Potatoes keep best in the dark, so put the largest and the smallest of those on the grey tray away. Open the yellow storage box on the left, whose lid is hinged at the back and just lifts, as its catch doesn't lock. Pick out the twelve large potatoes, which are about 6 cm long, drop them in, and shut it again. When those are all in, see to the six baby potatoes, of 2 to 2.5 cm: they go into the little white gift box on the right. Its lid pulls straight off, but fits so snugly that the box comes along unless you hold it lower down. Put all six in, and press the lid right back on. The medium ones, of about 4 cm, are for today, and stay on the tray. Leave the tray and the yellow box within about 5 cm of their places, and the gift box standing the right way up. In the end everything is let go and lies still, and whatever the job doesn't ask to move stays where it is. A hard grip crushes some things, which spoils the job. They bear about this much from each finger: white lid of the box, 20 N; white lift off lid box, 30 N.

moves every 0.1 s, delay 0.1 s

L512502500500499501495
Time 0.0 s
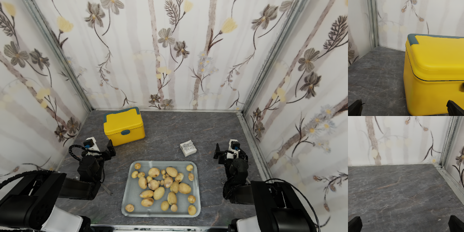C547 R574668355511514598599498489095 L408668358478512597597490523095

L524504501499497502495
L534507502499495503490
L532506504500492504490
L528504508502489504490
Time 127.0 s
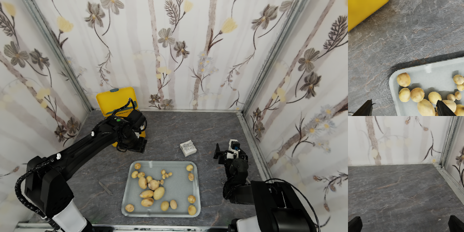C547 R574669355511514598599498489094 L459665343503598519598501479072

L505500449494495502500
L504501450494495503500
L504501450494495503500
L503502449494495502500
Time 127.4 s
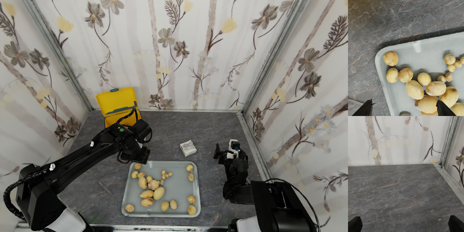C547 R574669355511514598599498489094 L464665329503599514598500480072

L503502448493495502500
L503502448493495502500
L503502449493495502500
L498501462494495502500
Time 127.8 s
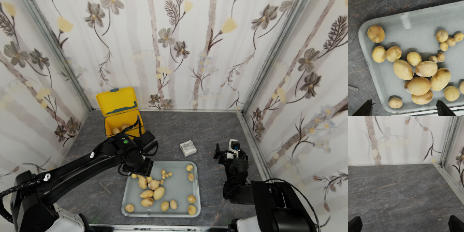C547 R574669355511514598599498489094 L468666317501600510598500481072

L496501465495495502500
L496501468495495502500
L496501467495496502500
L495500471496497502500
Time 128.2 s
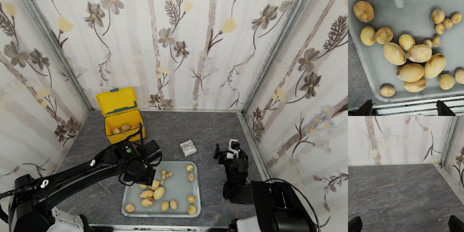C547 R574669355511514598599498489094 L471667308501600506599500483072

L493500476496497502500
L491501478496497502500
L491501479497498502500
L491501480497498503500
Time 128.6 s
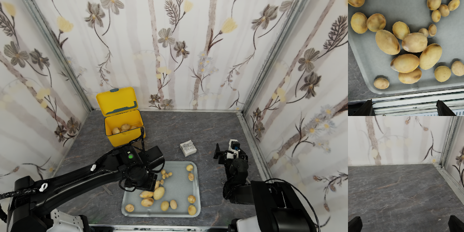C547 R574669355511514598599498489094 L473667303501600503599500485072

L491500482497498503500
L491500483497498502500
L491500483497498502500
L490500484497499502500
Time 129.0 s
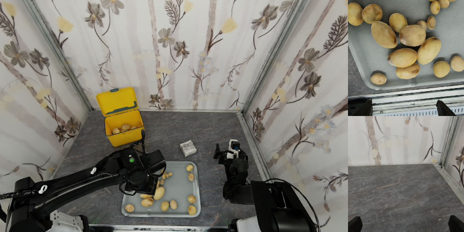C547 R574669355511514598599498489094 L474667299501600501599500486072

L489500486498499503500
L488500489498499503500
L487499490499499503500
L487499491
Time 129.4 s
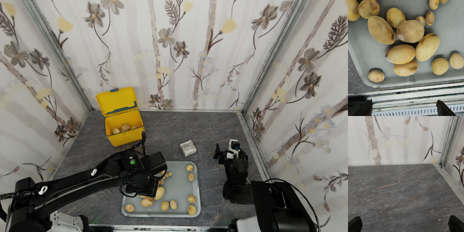C547 R574669355511514598599498489094 L474668298501600501599499486072

L487499491
L489499493
L493500496
L496501499
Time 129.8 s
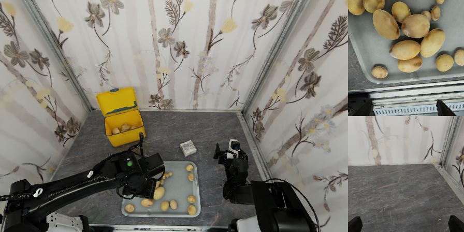C547 R574669355511514598599498489094 L472667296499600500599501487072

L498501500
hold
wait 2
L502511500
L505521499
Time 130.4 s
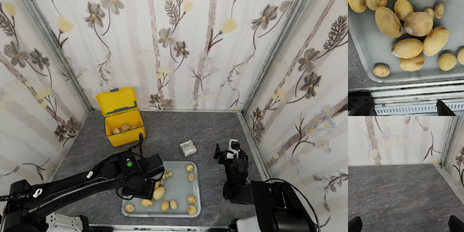C547 R574669355511514598599498489094 L471668295498600499599502487072

L509532499
L513536501
L515540503501500497500
L514542504
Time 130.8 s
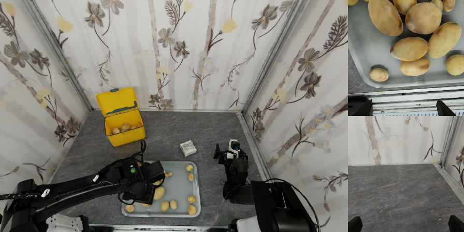C547 R574669355511514598599498489094 L471678293496600499599504486072

L514541505501500497500
L513536506502500497500
L513530506502500497500
L511525506502500497500
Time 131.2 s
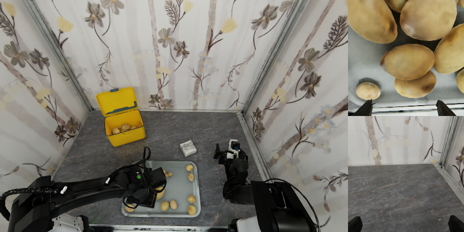C547 R574669355511514598599498489094 L471688293496600498599504486072

L510522505502500497500
L508519504
L507517504
L506515504
